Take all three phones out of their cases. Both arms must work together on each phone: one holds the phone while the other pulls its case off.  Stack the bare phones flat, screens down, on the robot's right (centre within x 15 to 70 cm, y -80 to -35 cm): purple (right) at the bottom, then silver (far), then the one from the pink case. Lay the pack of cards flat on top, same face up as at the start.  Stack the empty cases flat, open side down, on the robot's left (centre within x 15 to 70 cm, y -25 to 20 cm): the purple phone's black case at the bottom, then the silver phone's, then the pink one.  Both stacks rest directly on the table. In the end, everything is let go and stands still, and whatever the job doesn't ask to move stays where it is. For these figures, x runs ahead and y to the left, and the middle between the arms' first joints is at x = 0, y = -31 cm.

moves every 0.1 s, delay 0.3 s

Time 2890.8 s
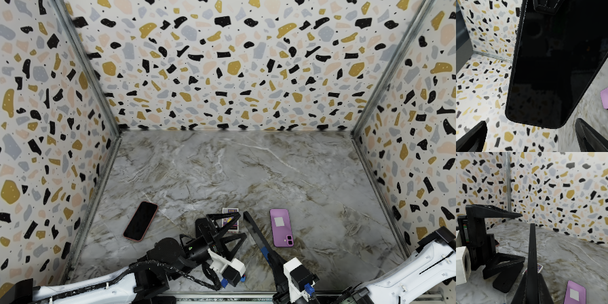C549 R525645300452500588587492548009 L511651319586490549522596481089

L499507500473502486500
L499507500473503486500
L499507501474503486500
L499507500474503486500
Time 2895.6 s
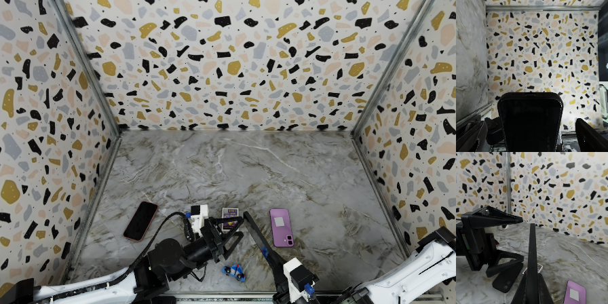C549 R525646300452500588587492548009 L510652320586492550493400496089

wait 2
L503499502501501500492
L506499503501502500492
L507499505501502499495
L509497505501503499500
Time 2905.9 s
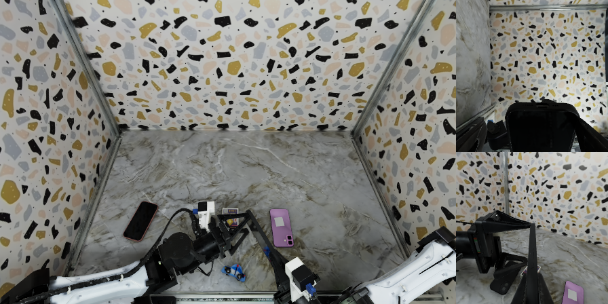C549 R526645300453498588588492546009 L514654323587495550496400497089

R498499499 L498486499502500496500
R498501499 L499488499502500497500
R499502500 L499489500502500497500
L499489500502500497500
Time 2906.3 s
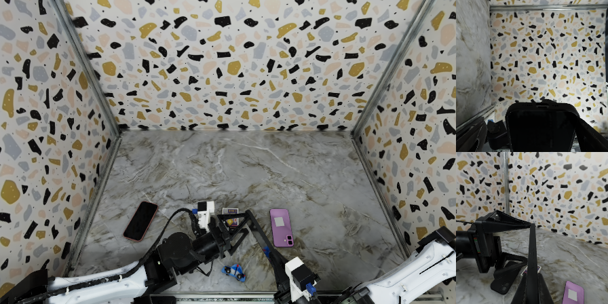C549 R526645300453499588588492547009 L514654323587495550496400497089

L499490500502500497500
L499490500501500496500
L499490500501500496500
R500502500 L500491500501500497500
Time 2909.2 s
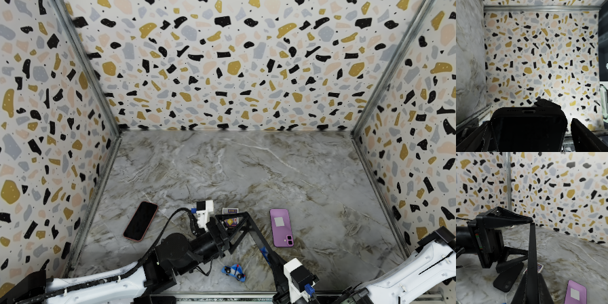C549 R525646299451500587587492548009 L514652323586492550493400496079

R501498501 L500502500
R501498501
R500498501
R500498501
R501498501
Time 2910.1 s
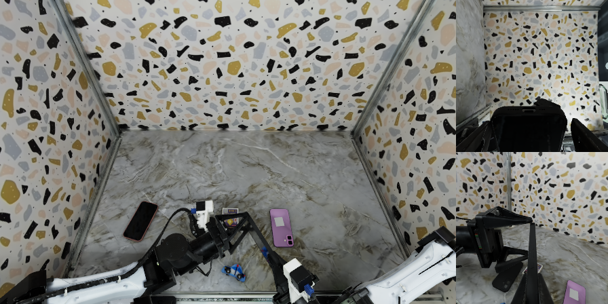C549 R525646299451500587587491548009 L513652323586491550492400496079

R501498501 L500501500500500501481
R501498501 L500502500500500501481
R501498501 L500502500500500501481
R501498501
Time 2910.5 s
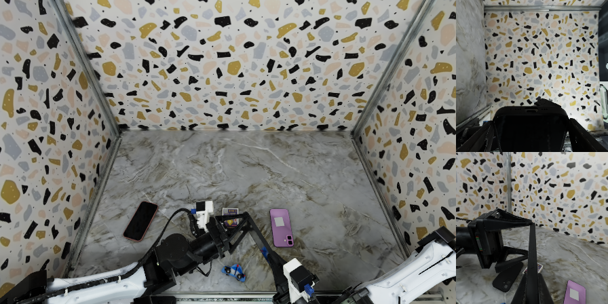C549 R525646299451500587587491548009 L513652323586491550493400496074

hold
hold
hold
hold
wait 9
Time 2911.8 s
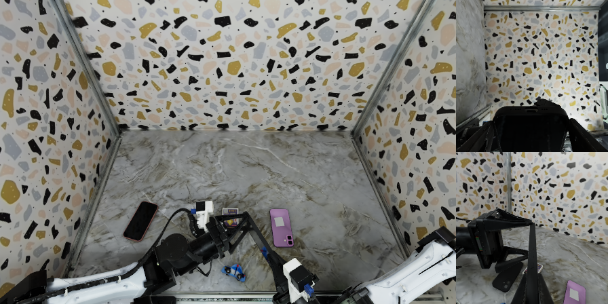C549 R525646300451500587587491548009 L513652323586491550492400496074

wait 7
L506499504500502501490
L512497508501505501490
L518496511501506500490
L521492512502507499490
R498500496 L517493508501505499490
R495502495498497501492 L517495507500505499490
R492504493497495502492 L516501508498504501490
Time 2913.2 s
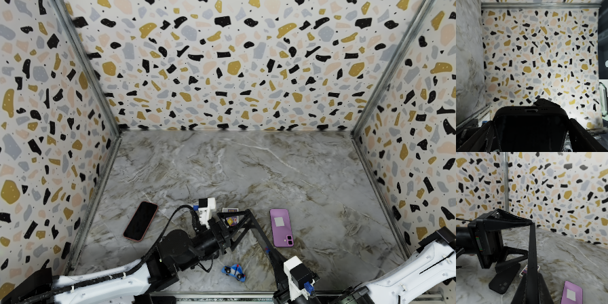C549 R526645301454499589588490546009 L515651325587490547492401495074

R491504492496495502493 L517501510498504501490
R490504491496494503493 L515498507498504500490
R489505490496494503493 L514499507498503501490
R488506488496493503493 L515500507498503501490
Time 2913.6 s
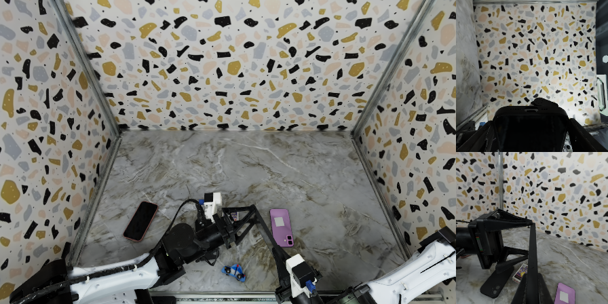C549 R528644303457497590590488542009 L518650327589487544490401492074

R487506487495493504493 L517502508497503502490
R486506487495493504493 L518501508498504502490
R485506486495493504493 L517499508498504501490
R485506485495492505493 L515499506498503501490
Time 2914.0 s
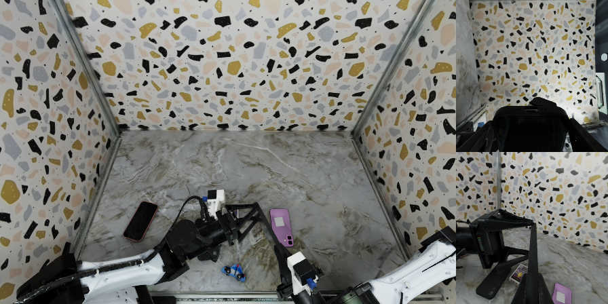C549 R529644304458497591590486541009 L520649328590486542488401492074

R484505484495492505493 L513499505498502501490
R483505483494492506493 L512501504497502502490
R483505483494491506493 L512503504497502503490
R483505483494491506493 L512503504497502503490
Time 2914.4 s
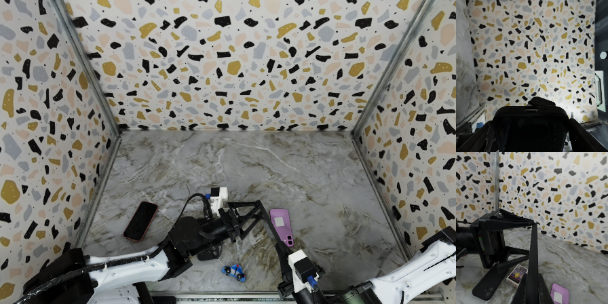C549 R530644305460497591591485540009 L522649330590485541487401492074

R483505483494491506493 L512503504497502503490
R483505483494492506493 L512503504497502503490
R483505483494491506493 L512503504497502503490
R483505483494491506493 L512503504497502503490
R483505483494492506493 L512503504497502503490
R483505483494491506493 L512503504497502503490
R483505483494491506493 L512503504497502503490
R483505483494492506493 L512503504497502503490
R483505483494492506493 L515503506497502503490
R483505483494491506493 L518502507497503503490
R483505483494491506493 L520502508497504503490
R483505482494491506493 L520499507498504502490
R482506481494491506492 L521499507498504502490
R481506480494490506492 L522499507498504502490
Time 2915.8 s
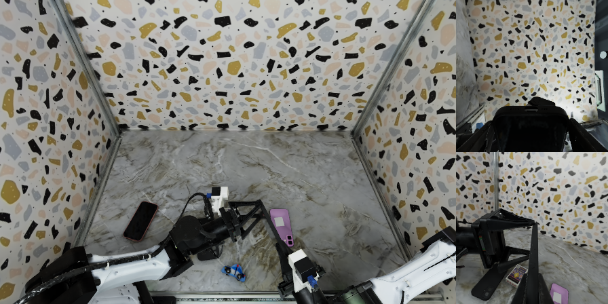C549 R530644305460497592591485539009 L523649330590485540487401492074

R480506480494490506492 L520499506498504502490
R479506478494490507492 L518499504498504502490
R478507477494489507492 L517500503498503502490
R478507477494489507492 L517503503497503503490
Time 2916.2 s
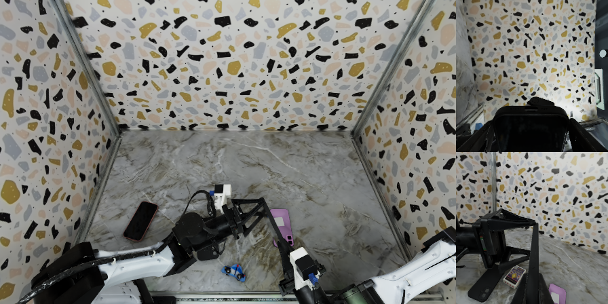C549 R531643306461497592591485538009 L524649331591484538487401491074

R478507477494489507492 L517503503497503504490
R478507477494489507492 L516503503497503504490
R478507477494489507492 L516504503497503504490
R478507477494489507492 L516504503497503504490
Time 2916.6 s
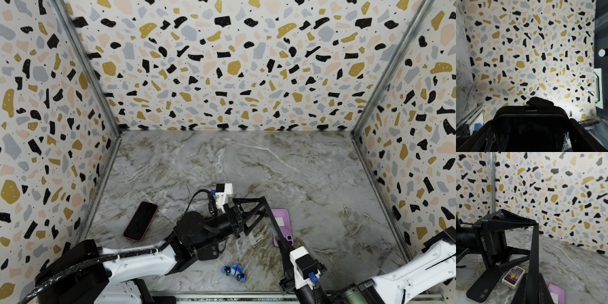C549 R531643307462497592591484537009 L525649332591484538486401491074

R478507477494489507492 L516504503497503504490
R478507477494489507492 L516504503497503504490
R478507477494489507492 L516504503497503504490
R478507477494489507492 L516504503497503504490
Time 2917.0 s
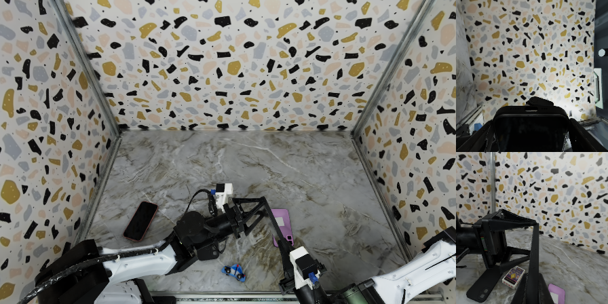C549 R531643306462497592591484537009 L525649332591484538486401491074

R478507477494489507492 L516504503497503504490
R478507477494489507492 L516504503497503504490
R478507477494489507492 L519502504497504504490
R478507477494489507492 L521501505497505504490
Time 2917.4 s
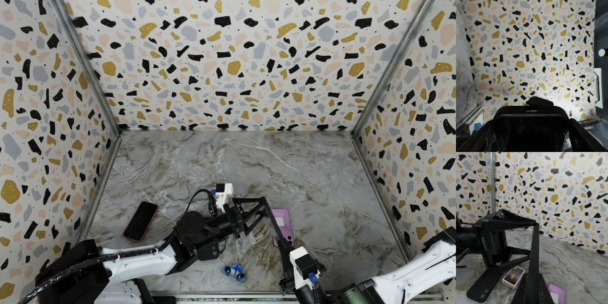C549 R531643306462497592591484537009 L525649332591484538486401491074

R478507477494489507492 L521501504497505504490
R478507476494488507492 L520502503497504504490
R477508475494488507492 L518502503497503504490
R477508475494488507492 L518502503497503504490
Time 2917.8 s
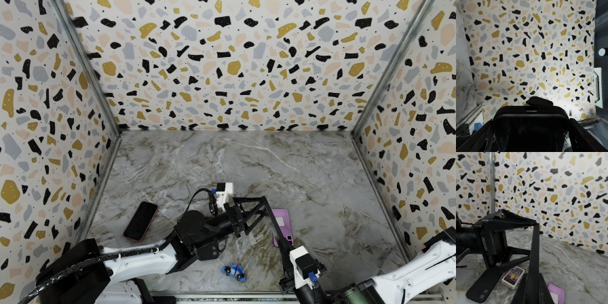C549 R532643307462497593592484537009 L525648332592484537486401491074

R477508475494488507492 L518502503497503504490
R477508475494488507492 L518503503497503504490
R477508476494488507492 L518503502497503504490
R477508476494488507492 L518502503497503504490
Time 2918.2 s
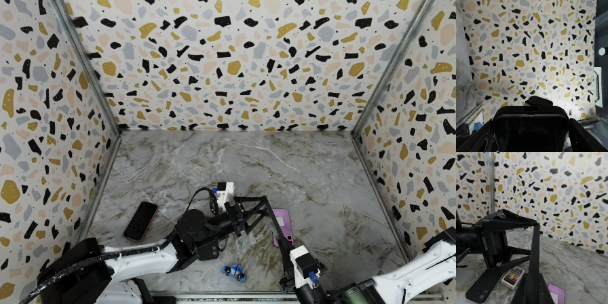C549 R532643307462497593592485537009 L526648332592484536486401491074

R477508475494488507492 L518503503497503504490
R477508475494488507492 L518503503497503504490
R477508476494488507492 L518502503497503504490
R477508476494488507492 L518502502497503504490
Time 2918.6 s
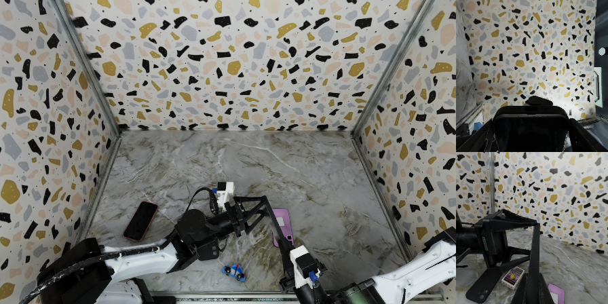C549 R532643307462497593592485537009 L526648332592484536486401491074

R477508476494488507492 L518502502497503504490
R477508476494488506492 L520501504498505504490
R477508476494488506492 L522501505498506504490
R477508476494488506492 L522501504498506504490
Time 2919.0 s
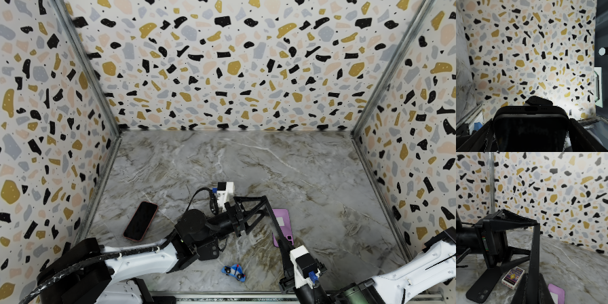C549 R532643307462497593592485537009 L526648332592484536486401491074

R477508475494488506492 L520501503498505504490
R476509474494488506491 L518502503497504504490
R476508474494488506491 L518501503497503504490
R476508474494488506491 L518501502498503503490
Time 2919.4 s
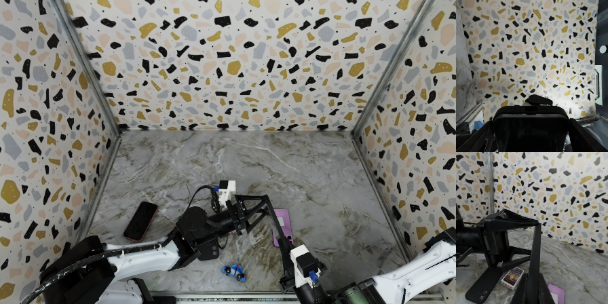C549 R532643307463497593592485536010 L527648333593484534486401492074

R476507474494488505491 L517500502498503503490
R476506474495488505491 L517499502498503503490
R475505474495488505491 L517498502498503502490
R475505474495488505491 L517498502498503502490
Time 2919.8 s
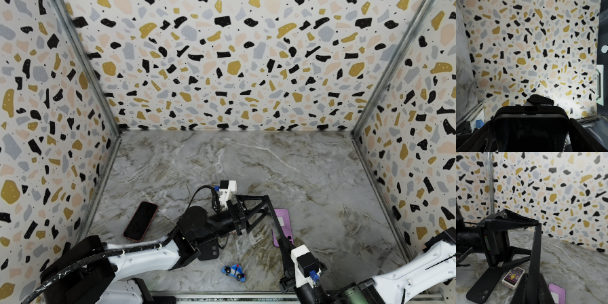C549 R532644307463497593592487536010 L527649333593485534487401492074

R475504474495488504491 L516497502498503502490
R475504474495488504491 L516497502498503502490
R475504474495488504491 L516498502498503502490
R475504474495488504491 L516497502498503502490
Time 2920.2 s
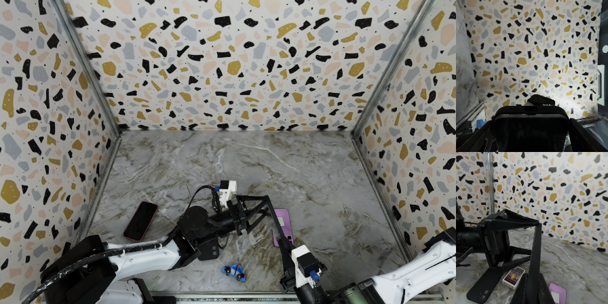C549 R532644307463497593592487536010 L527649333593486534488401492074

R475504474495488504491 L516497502498503502490
R475504474495488504491 L519497503498505502490
R475504474495488504491 L522497504499507502490
R475504474495488504491 L522497504499507502490
R475504474495488504491 L520497503498505502490
R475504474495488505490 L518497503498503502490
R475504474495488505490 L517497503498502502490
R475504474495488505490 L517497503498502502490
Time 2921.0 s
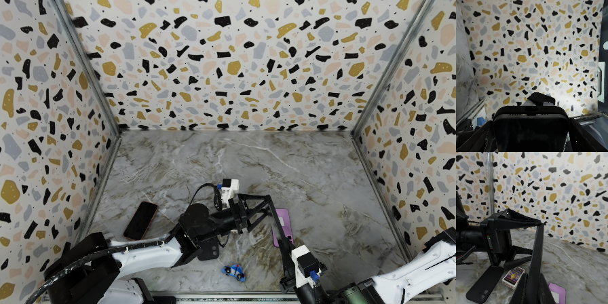C549 R532644307463497593592487536011 L528649333594486530488401492074

R475504474495488505490 L517497503498502502490
R475504474495488505490 L517497503498502502490
R475504474495488505490 L517497503498502502490
R475504474495488505490 L517497503498502502490
R475504474495488505490 L517498503498502502490
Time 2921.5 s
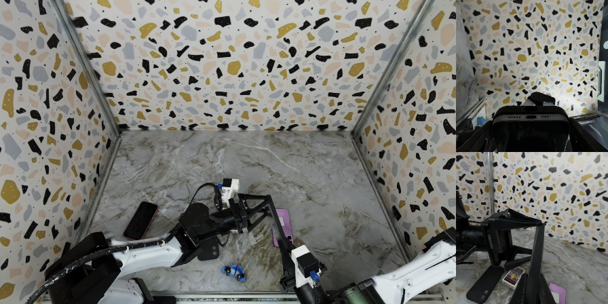C549 R532644307463497593592487536011 L528649334594486530488401492074

R476505474495488505490 L516498503497502502490
R476505474495488505490 L516499503497502502490
R476505474495488505490 L516499503497502502490
R476505474495488505490 L516499503497502502490
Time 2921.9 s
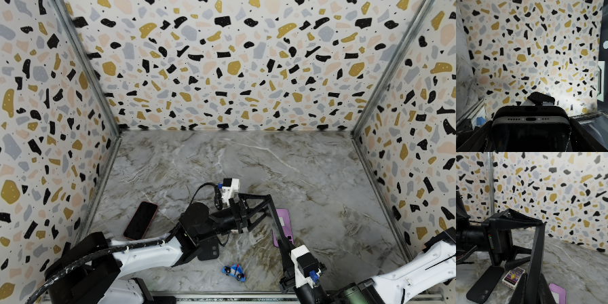C549 R532644307463497593592486536011 L528649334594485530487401492074

R476506474495488505490 L510500500497500502490
R476506474495488505490 L505502497497498502490
R476506474495488505490 L501503495496497503490
R477506475495488505490 L501504495497497502490
R478506477495489504490 L501504496497497502490
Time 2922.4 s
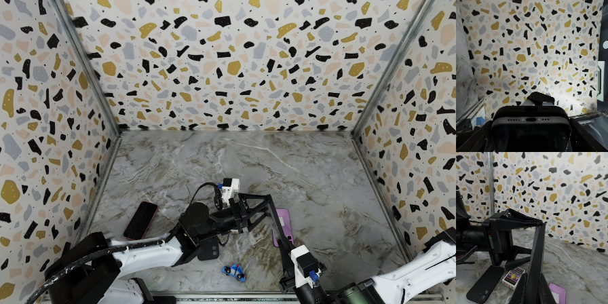C549 R532644307463497593592487537012 L528648333594486530488401492074

R480506479495490503490 L501504498497497501490
R480506479495490503490 L499505497497496502490
R481505480496490503490 L498505497497496501490
R482504481496491503490 L498504497497496501490
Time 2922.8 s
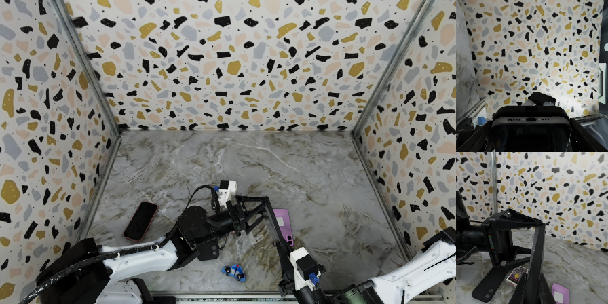C549 R531644306461497592591488539012 L526649332594487532489401492074

R484503483496492502490 L498504498497496501490
R484503484496492502490 L499503499497497501490
R485502485496492502490 L501502500497498501490
R486502486496493502490 L503502501
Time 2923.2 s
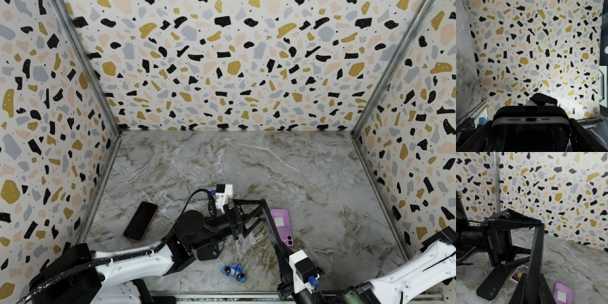C549 R530644304459497591591489540012 L524649330593488535490401492074

R487502486497493502490 L504502502
R486502486497493501490 L504502502
R486502486497493501490 L504501502
R486502486497493501490 L504501502
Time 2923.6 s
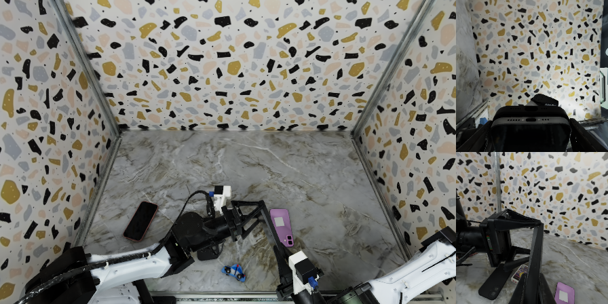C549 R529645304459497591591490541012 L524650330592489537490401493074

R486502486497493501490 L503501502
R486502486497493501490 L504501502
R486502486497493501490 L504501502
R486502486497493501490 L504501501
R486502486497493501490 L504501502
R486502486497493501490 L504502502
R486502486497493501514 L501502500
R486502486497493501507 L498502498
R486502486497493501500 L498502498
R490502491497495500500 L496500498497498500490
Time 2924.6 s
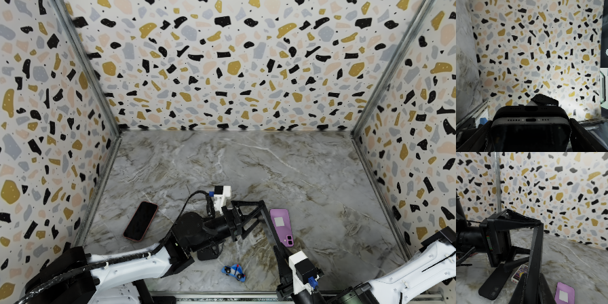C549 R529645304459497591591490541013 L524650330592489537491401493074

R493501494497496500500 L495499499498497500490
R494502496498496499500 L495500500497497500490
R496505498499497498500 L494503500497497500490
R497506499499497497500 L494504500497497501490
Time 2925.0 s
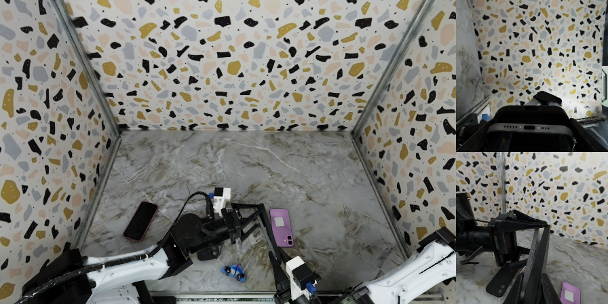C549 R527645301455497589589492544019 L523650328593490535492401493074

R498505499499497497500 L494501500498497500490
R498505499500498497500 L495495502499497498490
R499504500500498497500 L496494503499497497490
R499504500500499497500 L497494503499497497490
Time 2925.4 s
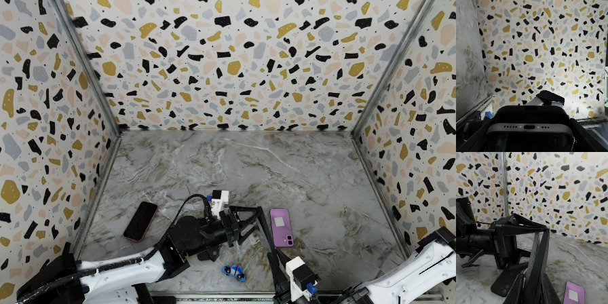C549 R526644300454498589589494546019 L522652326593493536494400495074

R499504500 L497493503499498497490
R499504500 L498493503499498497490
R499504500 L498493502499498497490
R499503500 L498493502499499496490
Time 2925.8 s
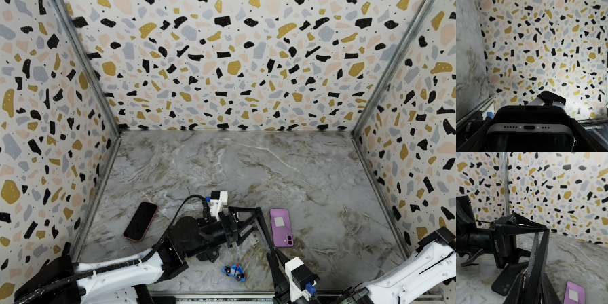C549 R525644300454498589588493546019 L521653326593493536495400494074

R499502499 L499493501499499497490
R498502499 L500494501
R498501499 L500494500
R498500499 L500495500
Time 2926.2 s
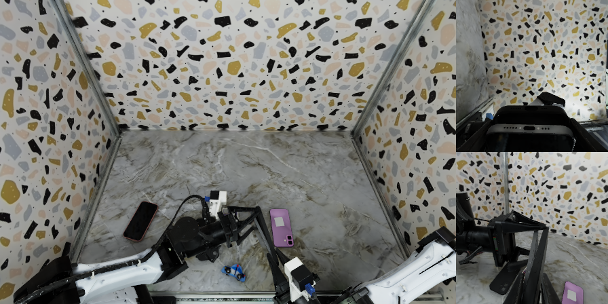C549 R526645300453499588588491546019 L521652327592493538495400495074

R498498499 L500495500
R499497499 L500496500
R499498499 L500497500
L501497500
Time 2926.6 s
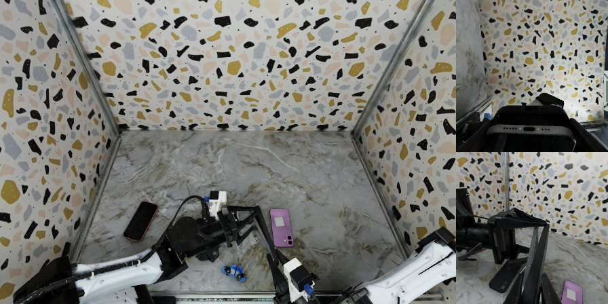C549 R525646300453499588588490547019 L521652327592493538494400496074

L501498500
L501498500
hold
hold
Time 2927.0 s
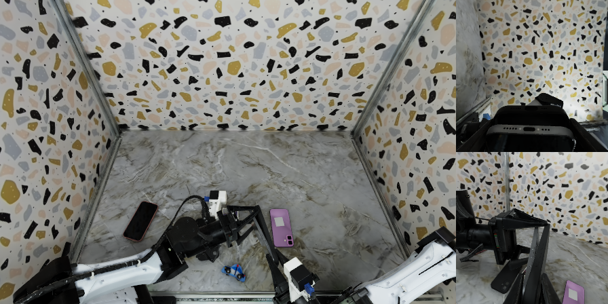C549 R525646300453499588588492547019 L521651327592492538493400496074

R501499501499500503500 L501499500499500503490
R501499501497500507500 L500499500498500506490
R502498501496500510500 L500499501496500509490
R502498501495500512500 L501500501496500511490
R503500502495500513500 L501505502495500513490
R504502502496500512500 L501509501494500515490
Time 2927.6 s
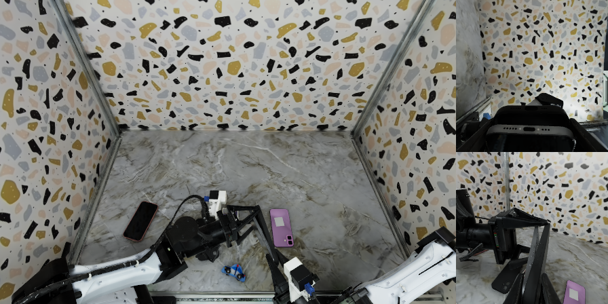C549 R525645300453499588588494547019 L520650327592493538494400497074

R503504502496500512500 L501511501493499516490
R503504502496499512500 L500511501493499516490
R503504501496499512500 L500510501494499515490
R502504501496499512500 L499510501494499515490
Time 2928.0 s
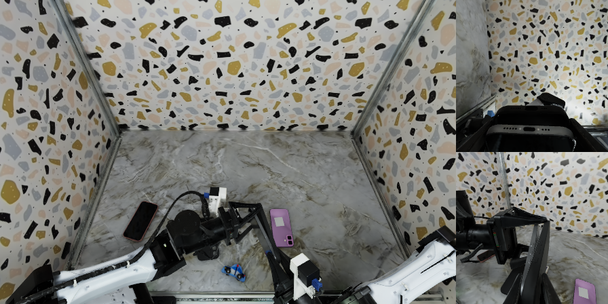C549 R526643300453499588588506547019 L521649327592502538502400500074

R502504501497499512500 L499509500494499515490
R502504500495500511500 L498509500494499515490
R502504500496499507500 L498510500495500512490
R501505500498499504500 L498511500496500509490
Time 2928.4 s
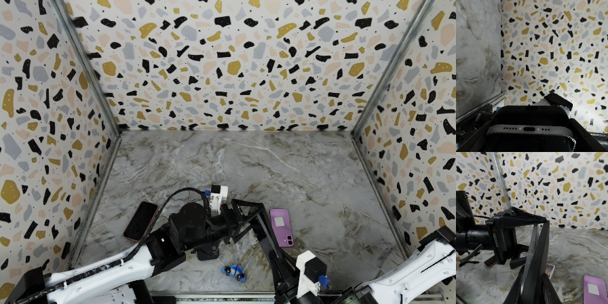C549 R527643301454498589587519545019 L521649327591514538513401505074

R501506500 L499513500497500508490
R501506500 L499513500497500507490
R501506500 L499511501498500506490
R502506500 L500510501498500505490
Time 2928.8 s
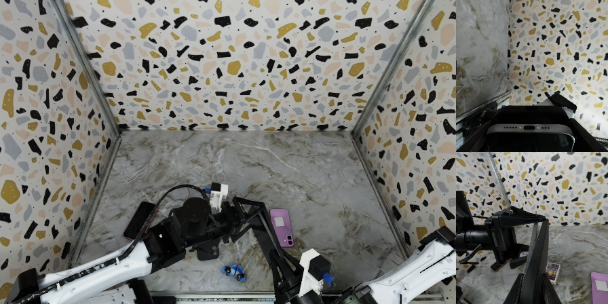C549 R527643301455497589585527544019 L521648327590521538520402507074

R501505500 L500508501499500504490
R501503500 L500504501
hold
hold
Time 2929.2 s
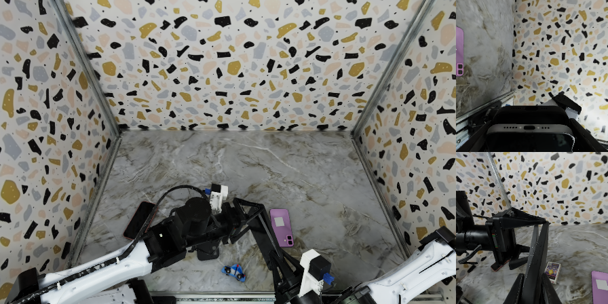C549 R527644301455497589585528544019 L521651327589525537524403509074

hold
hold
hold
R500500500500500500522
